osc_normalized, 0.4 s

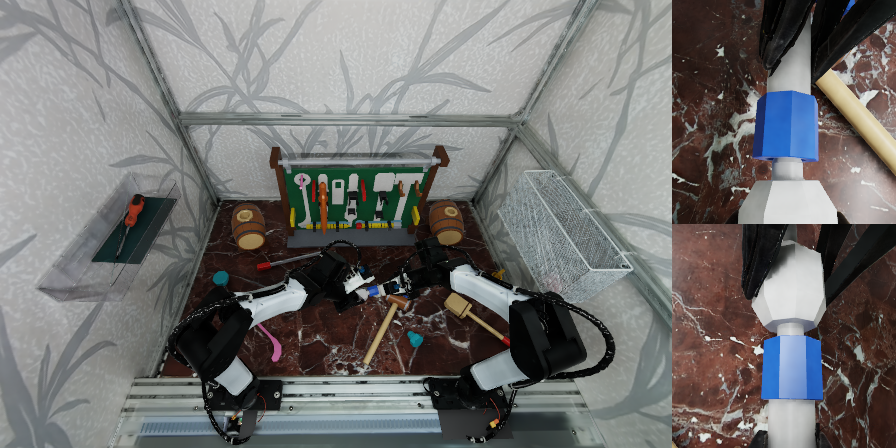R 275 -101 98, 11 72 -69, 87 27 42, 22. L 250 -13 91, 17 -69 -70, -94 -32 9, 38. Camera -116 67 883, 64 -1 -77, -1 -100 1

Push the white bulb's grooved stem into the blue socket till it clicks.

[0.006, -0.004, -0.001, -0.004, -0.001, -0.003, 1.00, 0.001, 0.005, -0.009, 0.005, -0.001, 0.004, 1.00]
